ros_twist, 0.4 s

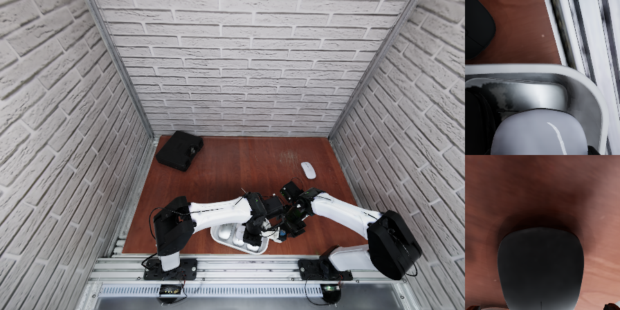R 159 -164 49, -11 20 -97, -89 -46 0, 79. L 103 -26 96, -13 -14 -98, -95 30 8, 56. Camera -111 83 882, 63 -2 -78, 0 -100 2

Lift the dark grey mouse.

right_twist: {linear: {x: 0.003, y: -0.009, z: -0.029}, angular: {x: 0.00, y: -0.02, z: 0.02}}
right_gripper: {position: 0.079}
left_twist: {linear: {x: 0.000, y: -0.017, z: -0.005}, angular: {x: -0.01, y: 0.00, z: 0.00}}
left_gripper: {position: 0.040}
